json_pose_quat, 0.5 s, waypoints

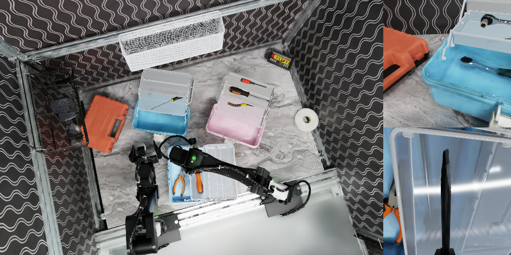R 221 59 121, -14 -2 -99, -11 -99 3, 4. L 381 271 91, 94 -2 -35, -3 -100 -3, 93. Camera 212 85 1246, 17 -4 -98, -26 -97 0
{"right": {"position": [0.221, 0.059, 0.121], "rotation": [0.013, 0.996, -0.056, -0.067], "gripper": 0.004}, "left": {"position": [0.381, 0.271, 0.091], "rotation": [0.002, -0.821, 0.020, -0.570], "gripper": 0.093}}

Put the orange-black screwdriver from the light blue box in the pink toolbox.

{"right": {"position": [0.215, 0.055, 0.161], "rotation": [-0.016, 0.997, -0.060, -0.052], "gripper": 0.000}}
